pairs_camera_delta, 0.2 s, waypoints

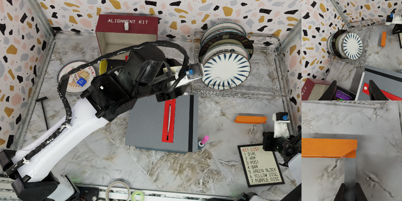R 470 136 879, 1 -23 97, 100 4 0, 16. L 90 -67 603, 74 -21 64, 25 97 3, 48. Camera 887, 1 -43 -90

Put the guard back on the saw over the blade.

R: position x=-12 y=-46 z=-44 rotation rx=+12.0 ry=+4.3 rz=-13.3 grip=-16 | L: rotation rx=-0.1 ry=-0.1 rz=+0.1
